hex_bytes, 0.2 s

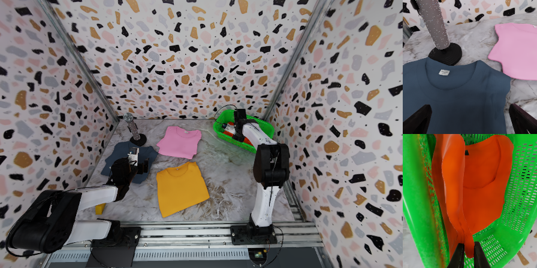R 255 682 564, 26 85 46, 42 -52 74, 9. L -345 712 407, -3 44 90, 99 13 -4, 93. Camera 798, 1 77 64, 100 -1 0

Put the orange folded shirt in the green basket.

7FF7E982881D805803FFF800800800800800800000
